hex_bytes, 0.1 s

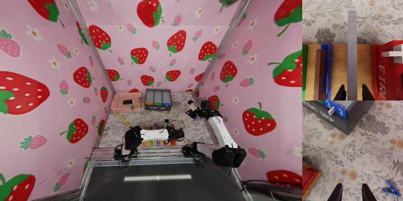R 351 686 422, -33 77 54, 85 0 52, 30. L 137 786 272, 1 86 52, 100 -2 1, 25. Camera 893, 0 77 63, 100 0 0

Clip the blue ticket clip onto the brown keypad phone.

800800800800800800A9A8078167987B6800806BAA
